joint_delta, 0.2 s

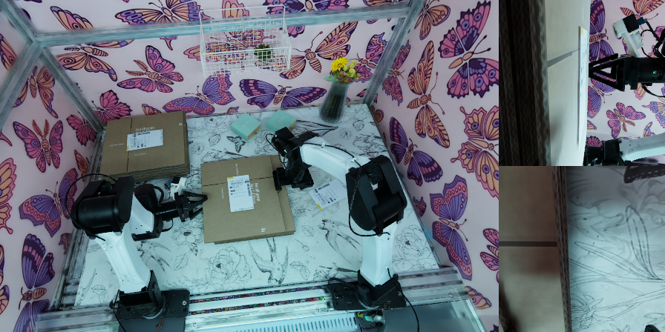R joints 28 117 87 -60 -2 23, 337 -121 52, -2 4 -100, 9 -100 -4, 78. L joints 6 118 25 60 79 -58, 297 168 60, 27 -96 -10, 3 -10 99, 48. Camera -82 12 876, 53 0 -85, -4 -100 -3

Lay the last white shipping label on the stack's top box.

R498495498501498498501
